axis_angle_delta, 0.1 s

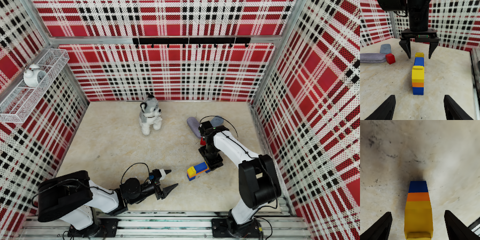R 267 -210 80, -2 0 -100, -91 -41 2, 69. L 173 -32 120, 45 -88 -13, -89 -46 0, 66. Camera -119 -73 887, 63 1 -78, 0 -100 -1

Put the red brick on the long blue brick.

right position: -0.1 0.0 0.3; rotation: 0.01 -0.97 0.25 0.5; gripper: 7.0
left position: 0.0 0.0 0.0; gripper: 6.6
